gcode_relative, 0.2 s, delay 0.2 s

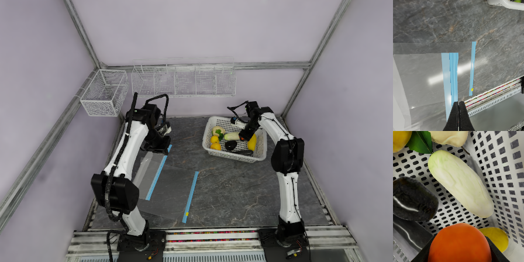R 507 -221 90, 21 11 -97, 79 -60 10, 57. L 303 205 239, 2 -29 -96, -26 -93 27, 3. Camera -116 78 886, 64 -2 -77, -2 -100 0

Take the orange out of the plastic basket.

T1 G91 G1 X-23.1 Y10.5 Z15.8 A0.1 B-0.3 C1.5 S52.6
T2 G91 G1 X0.0 Y0.0 Z0.0 A0.0 B0.0 C0.0 S0.0
